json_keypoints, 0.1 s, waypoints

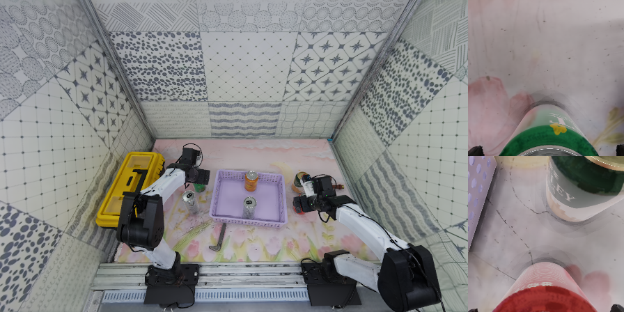R 271 -256 82, 47 9 -88, 19 -98 1, 86. L 396 239 98, 47 -7 -88, -15 -99 0, 87. Camera -111 67 888, 63 -1 -78, -1 -100 0
{"right": {"points": [215.0, -266.8, 186.9, 261.0, -204.0, 81.2, 281.7, -308.4, 81.8]}, "left": {"points": [340.3, 247.1, 203.7, 388.6, 186.4, 97.7, 404.2, 291.8, 98.0]}}

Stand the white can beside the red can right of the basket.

{"right": {"points": [216.8, -266.5, 188.3, 264.5, -203.3, 83.4, 283.6, -309.0, 83.4]}, "left": {"points": [339.2, 248.2, 203.1, 387.7, 187.1, 97.3, 403.4, 293.4, 97.7]}}
